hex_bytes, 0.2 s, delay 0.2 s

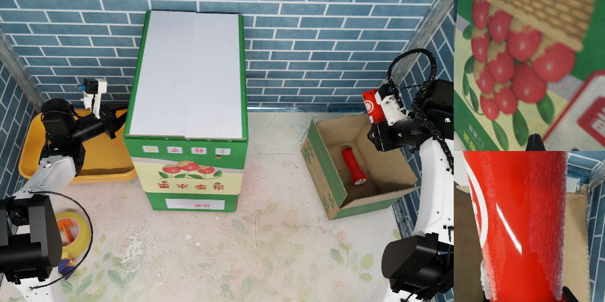R 413 694 486, -6 84 55, 96 -10 26, 47. L -224 721 570, 79 8 61, 59 -38 -71, 0. Camera 963, 3 85 52, 100 -4 0

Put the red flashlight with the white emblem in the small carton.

7857F9A128A66D784CB828048027FD8028137F7FFF
